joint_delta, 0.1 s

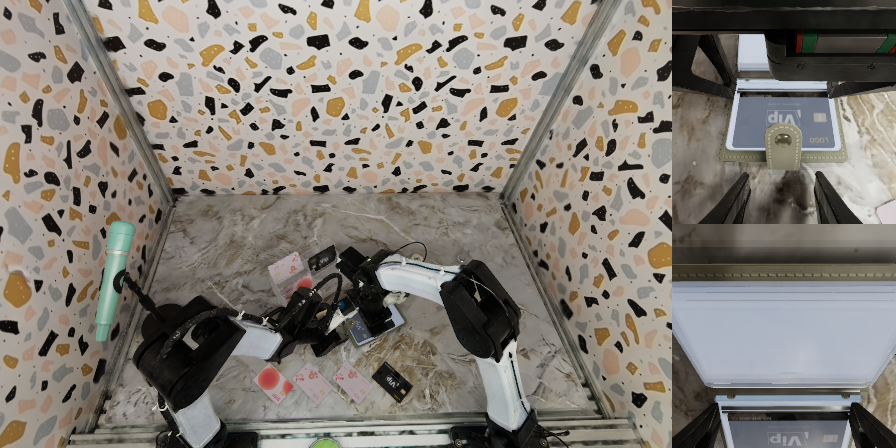R joints 42 122 85 -53 -1 107, 292 -51 16, 0 -1 -100, -91 -41 0, 91. L joints -39 99 33 19 19 18, 254 27 26, 30 -66 -69, -90 -43 1, 44. Camera -129 60 893, 65 -3 -76, -3 -100 2

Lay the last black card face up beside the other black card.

R500500498495495496501 L500500500500500500501
